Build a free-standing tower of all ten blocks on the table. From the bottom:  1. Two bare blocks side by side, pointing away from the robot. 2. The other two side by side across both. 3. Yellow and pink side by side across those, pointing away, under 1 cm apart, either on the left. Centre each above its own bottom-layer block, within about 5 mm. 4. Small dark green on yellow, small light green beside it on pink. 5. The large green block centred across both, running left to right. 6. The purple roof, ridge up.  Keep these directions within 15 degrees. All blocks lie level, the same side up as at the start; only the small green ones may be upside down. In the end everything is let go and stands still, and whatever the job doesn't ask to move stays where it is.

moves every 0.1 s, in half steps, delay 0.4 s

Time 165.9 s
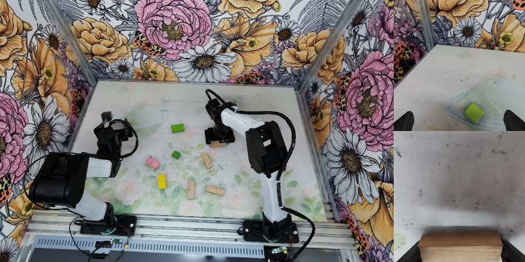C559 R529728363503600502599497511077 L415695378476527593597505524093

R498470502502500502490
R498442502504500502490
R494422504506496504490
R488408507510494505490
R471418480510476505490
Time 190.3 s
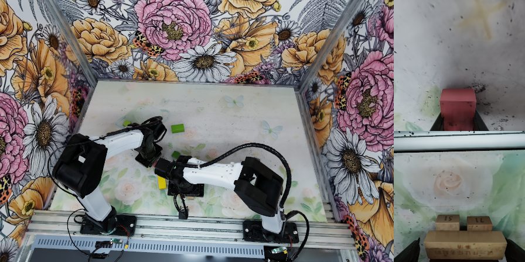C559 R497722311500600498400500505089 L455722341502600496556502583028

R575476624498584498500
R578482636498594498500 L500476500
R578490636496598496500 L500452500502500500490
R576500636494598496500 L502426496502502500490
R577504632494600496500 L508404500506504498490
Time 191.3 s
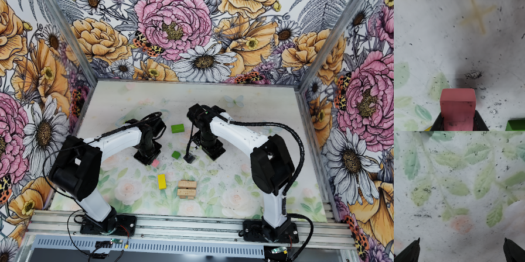C559 R521710351496600502436496577089 L456715341502600496557502582028

R509516526498528498500 L632488417500590500490
R502512506496516498500 L626494421500588500490
R502510500496510498500 L620498423500584500490
R502510500496508498500 L597494441502568498490
R500510502496506498500 L582494455502556496490
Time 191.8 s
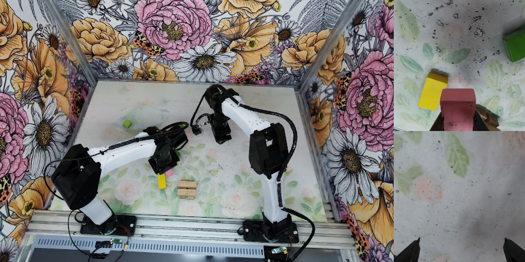C559 R532712369497600504474495596089 L476709328501600496587501549028

R500510502496506498500 L549502477502536498490
R500510502496506498500 L528510490502520498490
R500508502498506500500 L510512499502510498490
R500506502498506500500 L506510502502504498490
R500504502 L502508502
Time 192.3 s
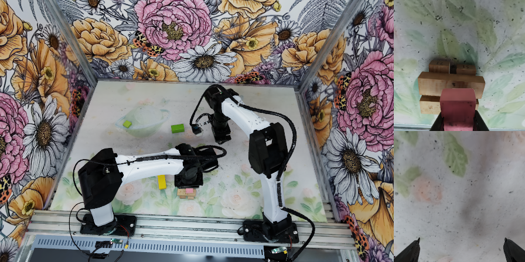C559 R532712368498600504477496597089 L497711314499600496600501501028

R500504502 L500506500
L502504502
L502504502
L502504502
hold
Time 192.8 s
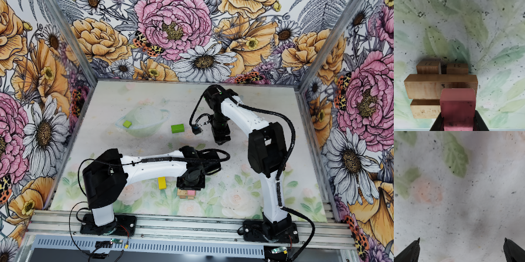C559 R532713368498600502479497598089 L498712313498600496600502495028

hold
hold
hold
hold
hold
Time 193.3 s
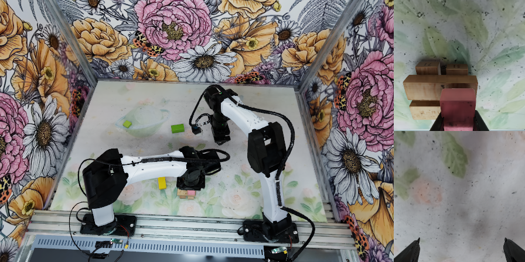C559 R532714368498600502480497598089 L498713313499600496600501495028

L498510500498500504490
L496520498496500508490
L498506500500500504516
L504482502502500496516
L504486502502500496512
L502490502502500498500
L500472500
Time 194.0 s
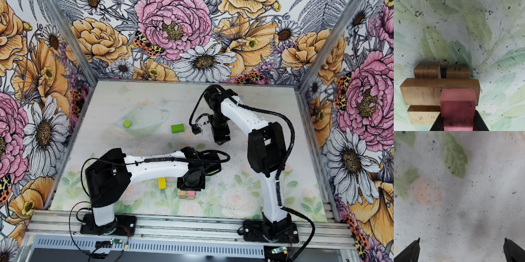C559 R532714368498600502480498598089 L498715313497600495600503495029

L500456500
L498436502
L500418508504502494500
L486422529508504492500
L465434548508508492500
L430450578510512495506
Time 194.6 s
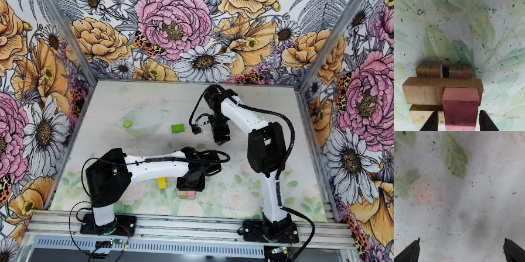C559 R532714368498600502480498598089 L497714313495600494600504495042

L405466601512516497506
L390474610514522499506
L390476612514528497500
L400474620516532495505
L403474624518534495500
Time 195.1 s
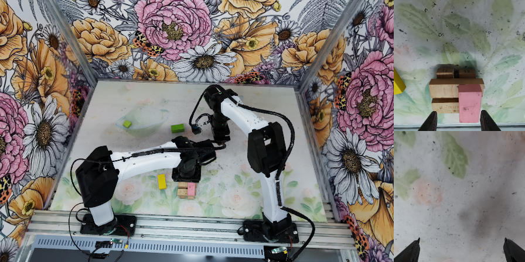C559 R532714368498600502480498598089 L492706321498600496600501493046

R488486497504500502500 L405484623516536495505
R477474491508500504500 L403492624516536497500
R448478469508500504500 L405496627516536495500
R421482446508500504500 L409500631516536495500
R396488422506500504500 L409502633516536493500
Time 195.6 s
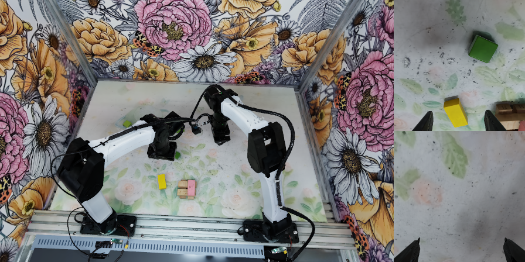C559 R532714368498600502480498598089 L468705344498600500599502485054

R385496412506502504500 L411502633516536491500
R383502412504506504500 L411502631516536491500
R383504414504510504500 L409502629516536491500
R387510414502512502500 L415502623516534491500
R389522412500512500500 L418502619516532491500
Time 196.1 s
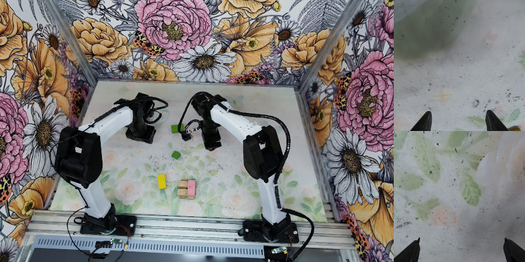C559 R519713359498600503476497597089 L445709366498600503596503471056

R387526412500512498500 L437498598514528493500
R389530410498510496500 L452496579514524495500
R399526415498510496500 L477490547510518495500
R409520421498512498500 L492486533510514495500
R431516440500512498500 L501486518506508496500
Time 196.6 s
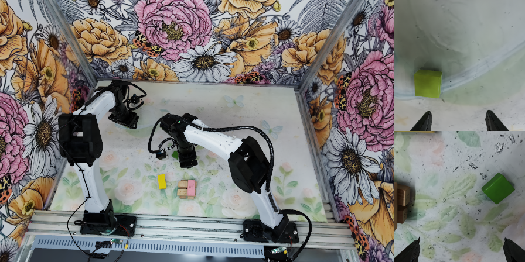C559 R495714340497600503475496597089 L424714389502600508591502458056

R445516455500510498500 L505488512504506494500
R470516474500510498500 L507488512504504494500
R485516489500508498500 L507486514506502496500
R500518494498506496500 L505484516506500496500
R502520496498504496500 L505484516506500496500
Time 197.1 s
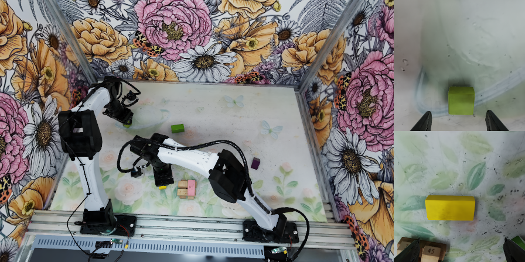C559 R474717324496600503476496597089 L419716395503600510587502450056

R500520496 L505484516506500496500
R500518498 L505484516506500496500
R500516498 L505486514506500496500
R500516498 L502490508
R500516498 L502496504
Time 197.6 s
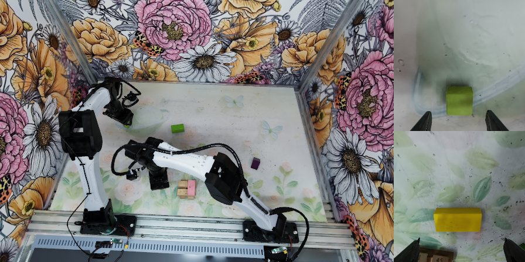C559 R472718321497600503479496598089 L419716395503600509586502450056

R500516498 L500496502
R500514498 L498496502
R498510498
R498504498
hold
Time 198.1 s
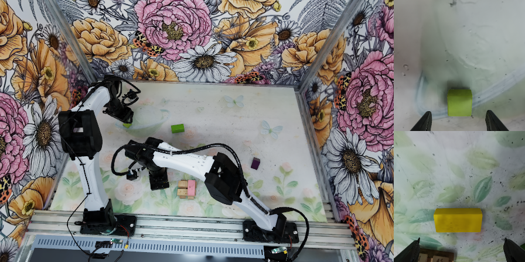C559 R472718321497600503479497598089 L420715396505599511586501449056

hold
hold
hold
hold
hold
hold
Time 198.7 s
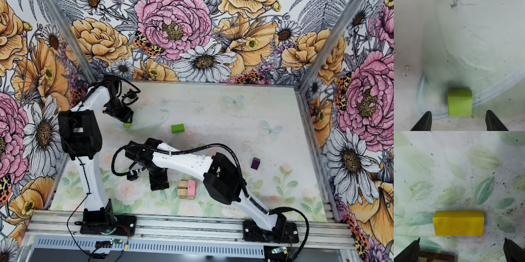C559 R472719321498600502480497598089 L420715397505599511586501450056

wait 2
R498504500
R494508502502502502500
R494522500
R494534498502504502500
R496536498
R496532502
R496522504502502502500
R496516504500502500500
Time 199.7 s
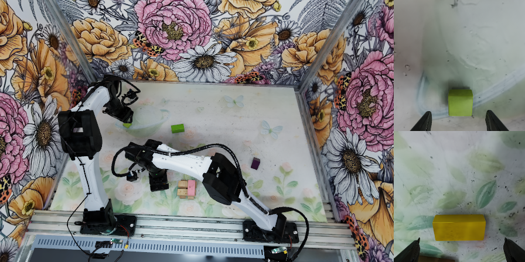C559 R472722321498600503480497598089 L420715397505599511586501450056

R496508504
R498506504
R496500504
R496498504
R496498504
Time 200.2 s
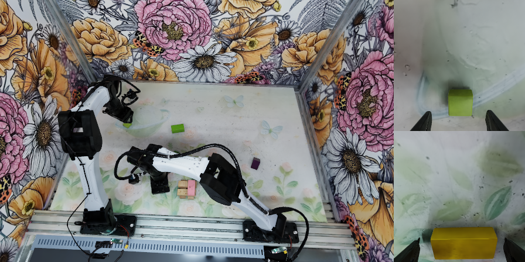C559 R472727320498600502481497598089 L420715397505599511586501450056

R496498504
R496498504
R496498504
R496498504
R498496504
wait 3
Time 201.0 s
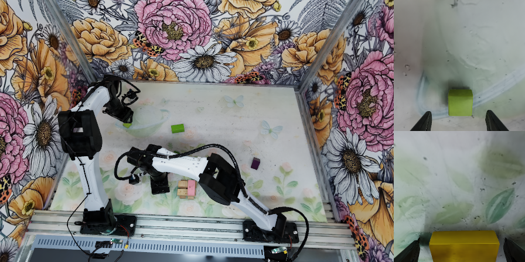C559 R472728320499600502482498598089 L420715397505599511586501450056

R500500502500500500460
R500500500500500500460
R500500500500500500478
R500500500500500500489
R500500500500500500489
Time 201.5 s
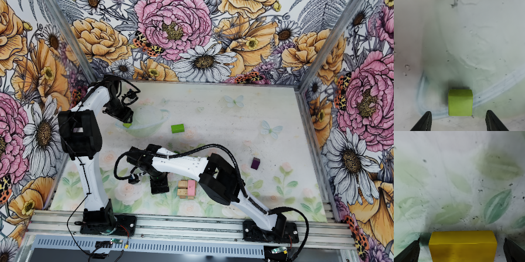C559 R472727320498600502482497598080 L420715397505599511586501450056

R500500500500500500489
R502470500502500502490
R502440500
R500416500504500506490
R498398502504500508490
R522410495505508510490
R543418490505516510490
R581440476504526508490
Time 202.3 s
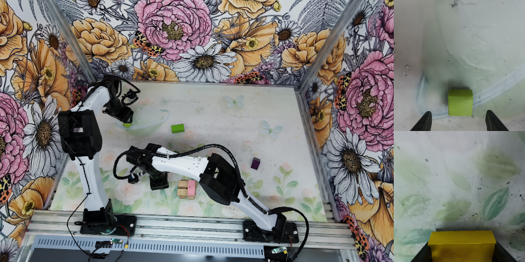C559 R471725320498600503482497598060 L420715397505599511586501450056

R594458469503534510490
R587476475502532508490
R565482486505530510490
R530498496505520510490
R514512497504512508490
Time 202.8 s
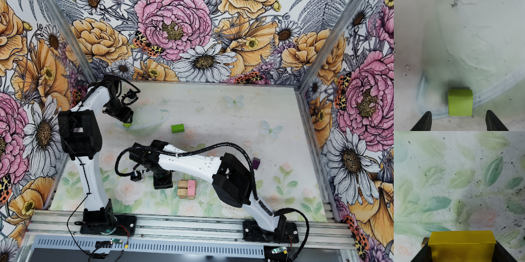C559 R479715316498600503488497599060 L420715397505599511586501450056

R504518500502506504490
R504520500500504502490
R502510502
R504508500
R506506500
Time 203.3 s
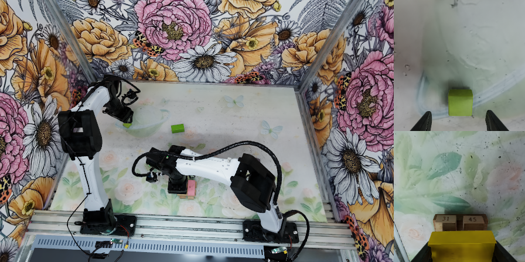C559 R491717312499600503502497600060 L420715397505599511586501450056

R508506500
R508506500
R508508500
R506504500
hold
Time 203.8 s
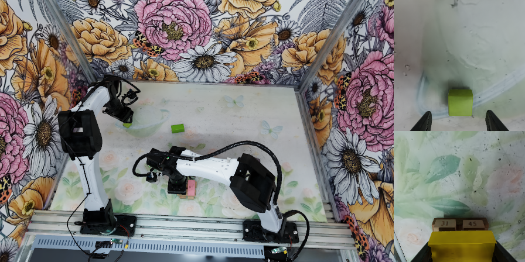C559 R491718312498600503503497600060 L420715397505599511586501450056

hold
hold
hold
hold
R498482502504500504490 L500490504506502500500
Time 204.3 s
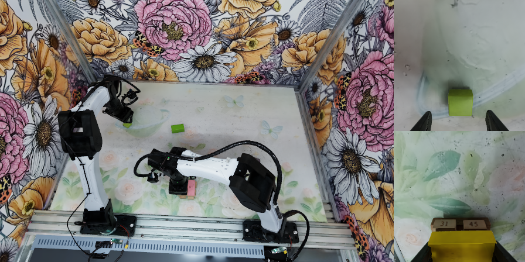C559 R492719312499600502504498600060 L420715397505599511586501450056

R494466502506500508490 L500480508512502501500
R498468502507500510490 L498492504512504501500
R502472502506500508490 L498508498510504501500
R508482502504500506490 L498532494504504500500
R510490501 L498548492498504500500
R508498502502500500490 L498550492496502500500
R504502502502498498490 L499554490492502498500
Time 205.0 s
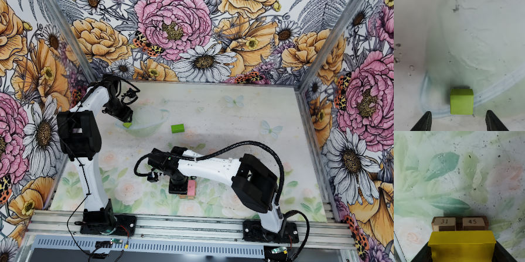C559 R492717312497600503504497600060 L419713397505599514586503449056

R500504502500498498490 L499550490492500498500
R500512502 L499548490492500498500
R500510502 L499546490492500498500
R500510502 L501544488492500498500
R502510502 L501544488492500498500
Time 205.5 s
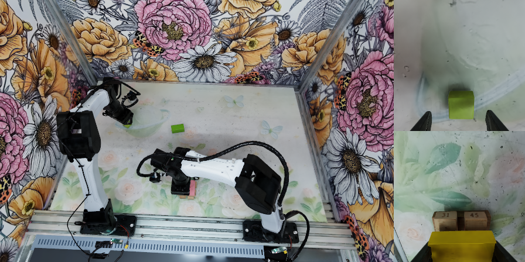C559 R494717312497600503504497600060 L419716396505599515585504448056

R502510500 L501546488492500498500
R502508500 L501538488492500498500
R500508500 L500524494
R500508500 L500506500
R500506502 L500496504
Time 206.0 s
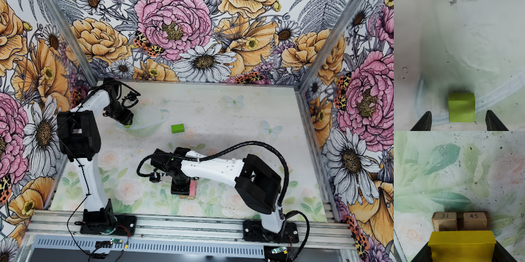C559 R493718312497600503505497600060 L419718396505599514585503448056

L502496502
L502496500
L502496500
L502496500
L502496500
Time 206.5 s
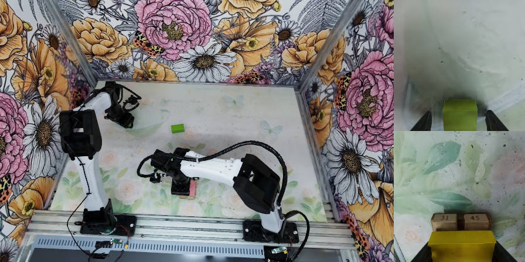C559 R494719312498600503504497600060 L419722395505599511585502448056

L502496500
L502496500
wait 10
R502508500498500496490
R504518498498500492490
R502500500500500498515 L500496502500500500462
R502478500502500504515 L500498502500500500462
R504480498502500504512 L500496502502500500480
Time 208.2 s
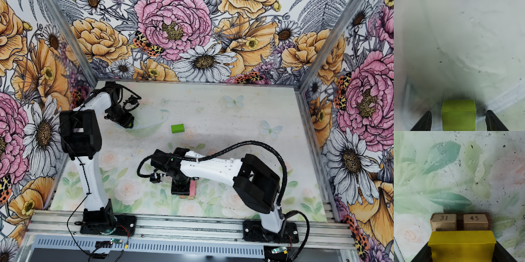C559 R494719312498600503504497600060 L419722395506599511585501448056

R504486496500500502500 L500496504502500500490
R506468496 L500468504504500502490
R508448496 L500440504506500502490
R506428498502502504500 L500418508510502501490
R504414502504504508500 L501402510512502501490
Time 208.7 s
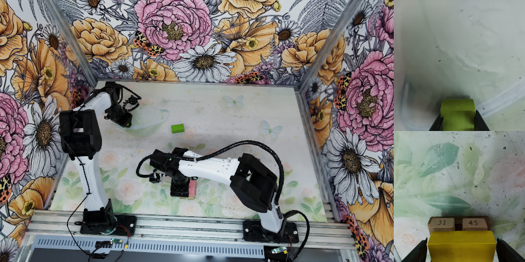C559 R493720312499600503504497600074 L419723394506599510585501448029

R533424510504522508500 L519416489510508501490
R561442517502538506500 L538440464506516500490
R606464528500566502495 L572466422502528500490
R636484533496586500495 L596486395498538500490
R648490536496600500493 L612492384498544500490
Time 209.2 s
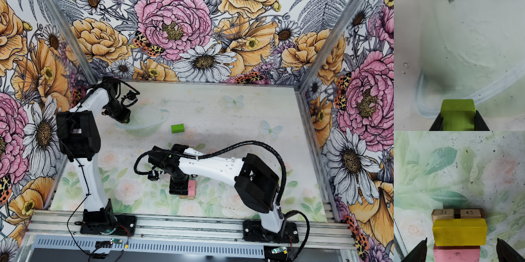C559 R493713313498600504505496600074 L419713396505599514585503448029

R644490538500604502500 L614486392502544500490
R636490541502606504495 L610484396506544500490
R634492541502606506500 L606486394506544500490
R635494543504606504494 L604488392504544500490
R634496541504606504500 L604492390502542500490
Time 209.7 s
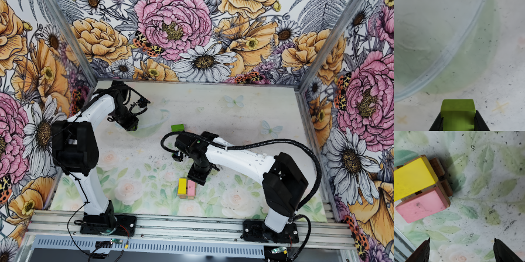C559 R515708320500600504548497588067 L435706378508599511573502431029

R631498543504604504500 L602494390500542500490
R631500545506604504500 L600498386500540500490
R625516545506598504500 L598500386498538500490
R619534544504592504500 L598504384498534500490
R594552531500576502500 L600508390498534500490
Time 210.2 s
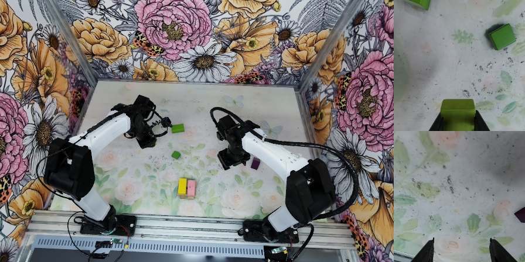C559 R542708330502600504593497536060 L459702356511599510547503412029

R571566522496562500500 L602512392498532502490
R538558506494540500500 L597526403498530502490
R516540497496524500500 L593538411498526504490
R504520496500512500500 L577544438500518504490
R500512494500508500500 L566540456502512502490
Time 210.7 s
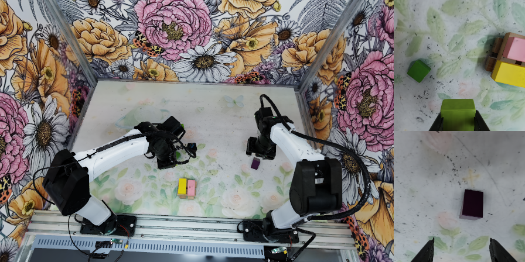C559 R567712340503600503597498475060 L483700333516599506515503401029

R498510492 L541532484
R499510490 L526526499504500500490
R499510488 L510526507
R499510488 L500528506502496504490
R497506490 L498526504502496504490
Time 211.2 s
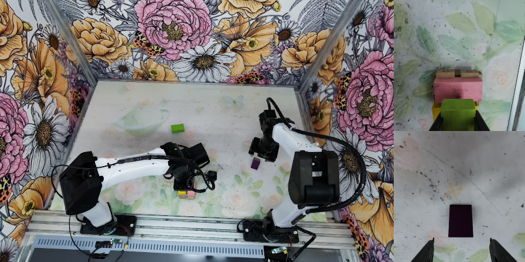C559 R570717342503600501593497464060 L498706314513599499494500400029

R498502496 L496526504502496506490
L494526502502496506490
L494526502500496506490
L494526502500496506490
L494526502500496506490
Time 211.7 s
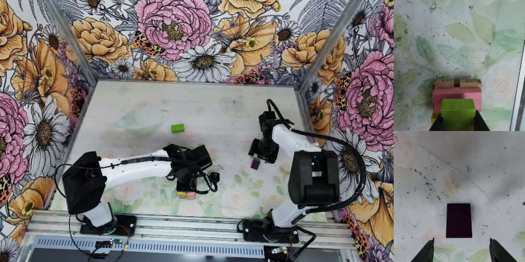C559 R570719340503600500593497462060 L501707314515599500493501400029

L492522500500496506490
L494514500
L498504500
hold
hold
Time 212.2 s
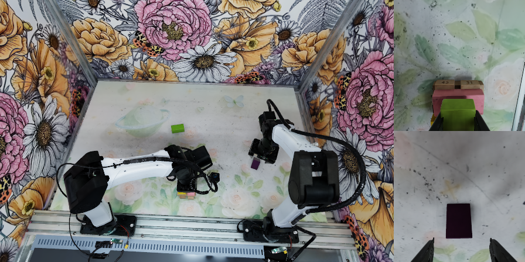C559 R570719340503600500592497462059 L500709314514599500494501400029

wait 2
L498510498498502504490
L496520498496502506490
L498504500500502502516
L504480502504502494516
L502484502502500496512
L502488500
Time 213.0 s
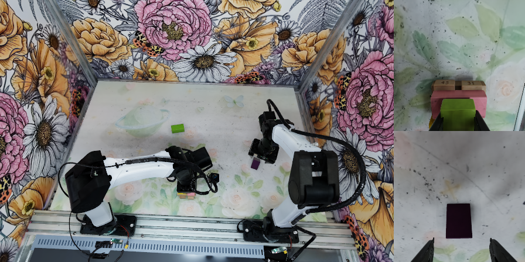C559 R570719340503600500592497462059 L500711314512599500495501400029

L498470500
L496454498
L494430498502502498500
L496408500
L493412522502510498500
L482432539502516502500
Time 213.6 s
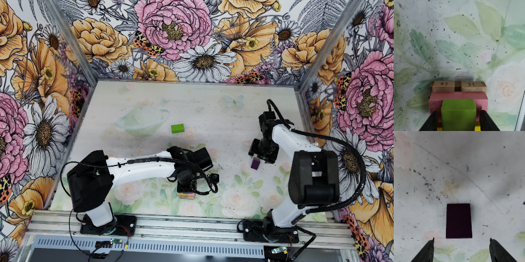C559 R570719340503600500592497462059 L499711314511599500495501400044

L460470574503530510500
L446498603503540516500
L439524626503552520507
L437536634505560520507
L443538625507562516506
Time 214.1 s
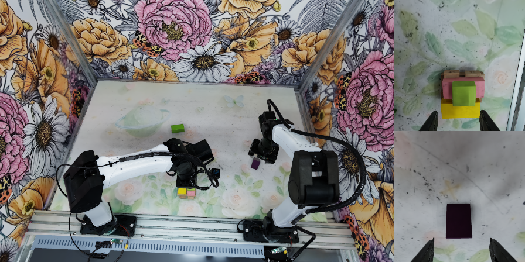C559 R570719340503600500592497462059 L499701317511599501492502400044

L450538619511562511500
L463530594508554508500
L476524577508546504500
L486514545504534502506
L491510523502524500506
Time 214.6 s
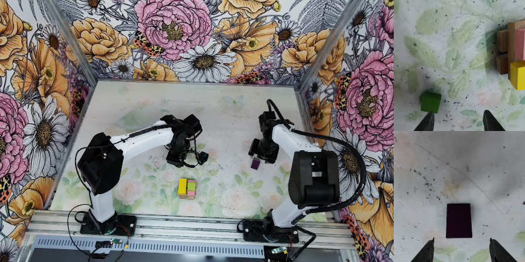C559 R570719340503600500592497462059 L488709342500600501469501405051

L495502510500516500500
L496498506500510500500
L494498504498506500500
L492498504
L492498502
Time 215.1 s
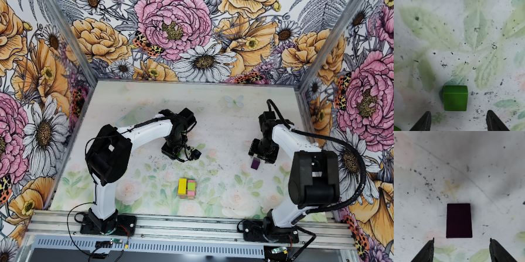C559 R570719340503600500592497462059 L484715352497600503450502413057

L494498502
L494498502
hold
hold
L502496500
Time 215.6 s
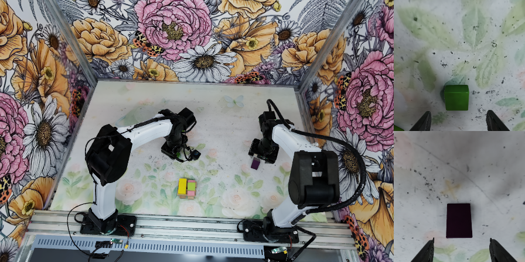C559 R570719340503600500592497462059 L484715352497600504448502415057

L504496500
L502496498
hold
hold
hold
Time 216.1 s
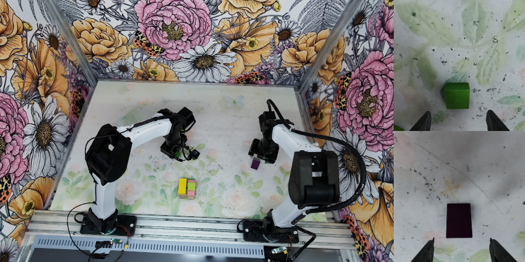C559 R570719340503600500592497462059 L483715353497600504447502415057

hold
hold
hold
L502504502
L504508506502498500500
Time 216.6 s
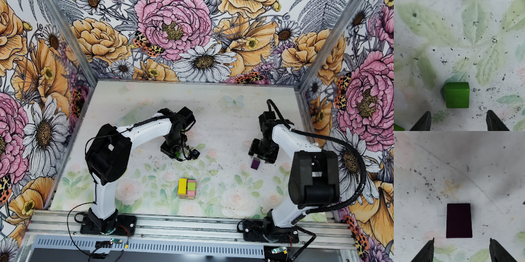C559 R570719340503600500592497462059 L483715353497600503447501415057

L504522508
L504534508
L502540506
L500542502
L496536498
L494530496
L496522496
L496518496
L496514498
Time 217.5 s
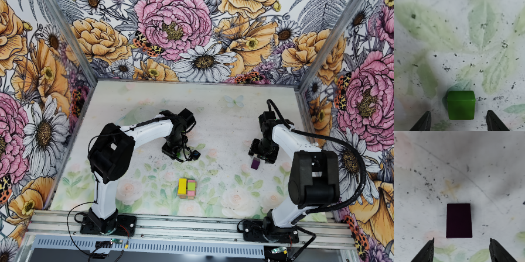C559 R570719340503600500592497462059 L484719354498600503447502415057

L496514496
L494514496
L494514496
L496512496
L498508498
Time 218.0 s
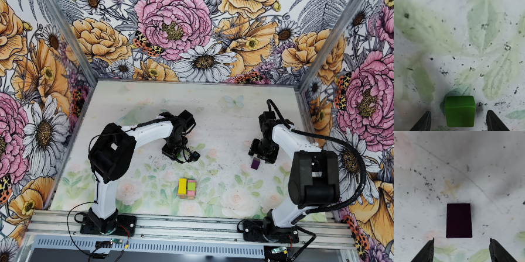C559 R570719340503600500592497462059 L484720353498600504447502415057

L498504500
hold
hold
hold
L498500500498500502461
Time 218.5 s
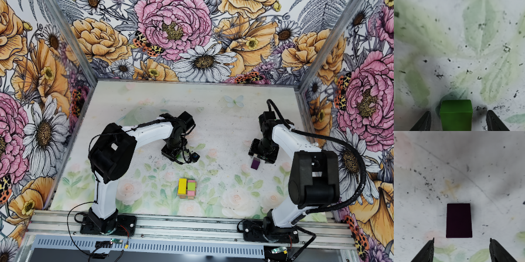C559 R570719340503600500592497462059 L483722353498600503448502415057

L498500500498500502461
L500500502500500502479
L500498502500500500491
L500498502500500500491
L500498502500500500491
